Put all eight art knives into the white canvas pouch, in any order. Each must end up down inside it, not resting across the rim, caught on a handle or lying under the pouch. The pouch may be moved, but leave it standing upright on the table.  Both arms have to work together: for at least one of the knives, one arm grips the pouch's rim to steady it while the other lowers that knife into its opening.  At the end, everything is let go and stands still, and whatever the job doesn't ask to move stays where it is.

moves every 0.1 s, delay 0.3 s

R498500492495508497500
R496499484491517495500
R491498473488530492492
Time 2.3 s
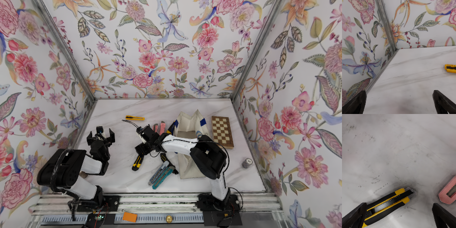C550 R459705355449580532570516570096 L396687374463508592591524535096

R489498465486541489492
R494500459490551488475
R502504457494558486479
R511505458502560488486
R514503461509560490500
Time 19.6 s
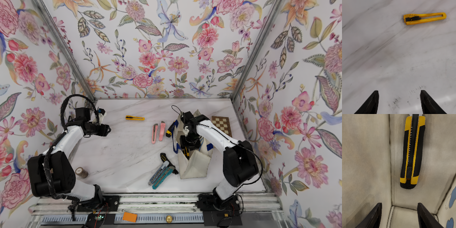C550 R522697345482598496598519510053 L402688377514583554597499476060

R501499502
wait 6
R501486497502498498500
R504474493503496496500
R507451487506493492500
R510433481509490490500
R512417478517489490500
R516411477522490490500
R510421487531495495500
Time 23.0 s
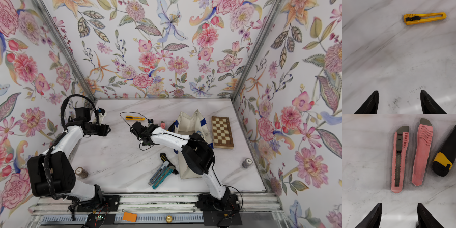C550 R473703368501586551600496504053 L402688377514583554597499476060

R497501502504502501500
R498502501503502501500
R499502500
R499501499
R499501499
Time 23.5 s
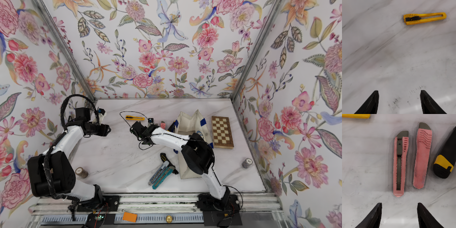C550 R473703369501584554600498501053 L402688377514583554597499476060

hold
hold
hold
hold
R500516504499500500486
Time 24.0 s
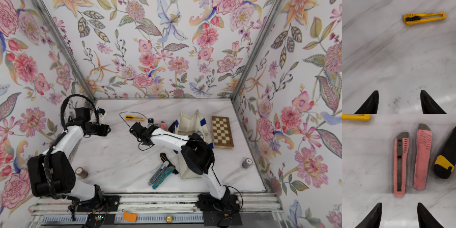C550 R472703369501584555600498501053 L402688377514583554597499476060

R500532509499500500486
R500542512499500499494
R499544513
R499534515
R498524516501500503500
R497512512501499503500
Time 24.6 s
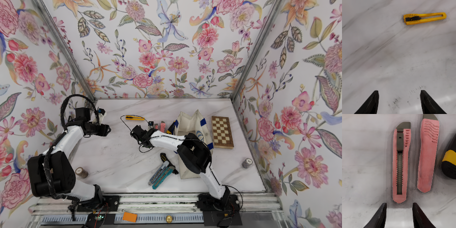C550 R472716370503585553600496501039 L402688377514583554597499476060

R499509508
R502509504499499500460
R504508502498499500460
R505509501497499499476
R506509501497499499476
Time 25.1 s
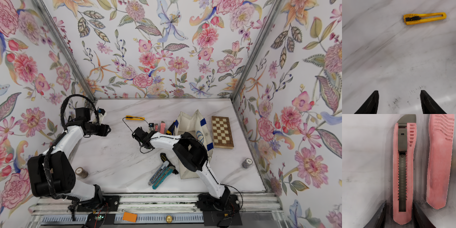C550 R471719373500583556600499501024 L402688377514583554597499476060

R506509500497500499476
R506508499497500498490
R505508497497500498490
R505508496497500498490
R505508496497500498490
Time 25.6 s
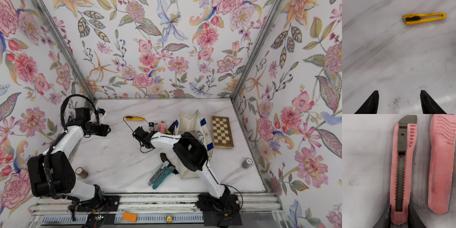C550 R471719374499582557600500501024 L402688377514583554597499476060

R505508496497500498490
R505508496497500498490
R505508496497500498490
R505508496497500498490
R505508496497500498490
R505508496497500498490
R505494496497500498490
R505480496497500498490
R507455490498499498490
R509431484499498499490
R510405476502496503490
R507384475506495507490
R509374475509494511490
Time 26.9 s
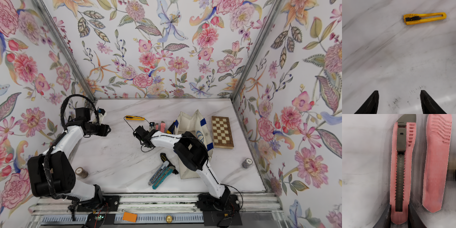C550 R476715371505586550600493502024 L402688377514583554597499476060

R512377472509493512490
R521386468508493512490
R528393466508493511490
R539401464508493509490
R547406463508494509490
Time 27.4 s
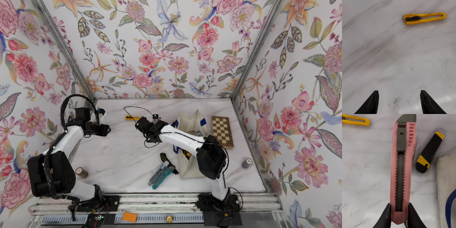C550 R484679361495585553600501508024 L402688377514583554597499476060

R561421462507495505490
R570433462506497502490
R577451465504500498490
R577468465502501494490
R563480471501501494490
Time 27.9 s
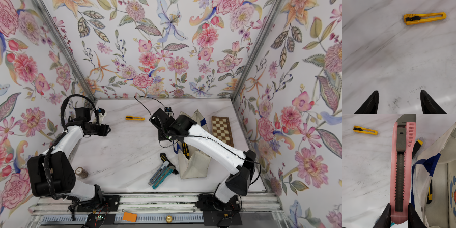C550 R502655349487582556599506513024 L402688377514583554597499476060

R549484477501501495490
R528485486503500498490
R514485492505500500490
R506485496506499502490
R503483498507500504490
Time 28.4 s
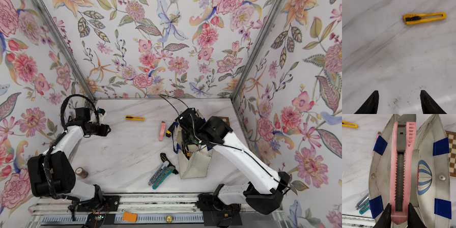C550 R525650339497585552599497510024 L402688377514583554597499476060

R503482499507500504490
R502482499507500504490
R503483500507500504490
R501485501506500504490
R500488502505500503490
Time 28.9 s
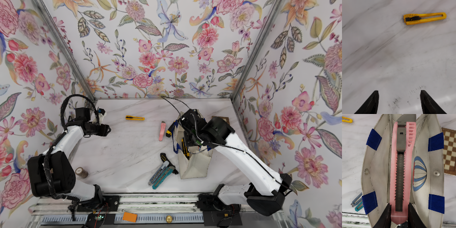C550 R526650338498585552599496510024 L402688377514583554597499476060

R498493503503500502490
R497497503
R497499502
R497500502
R498500501
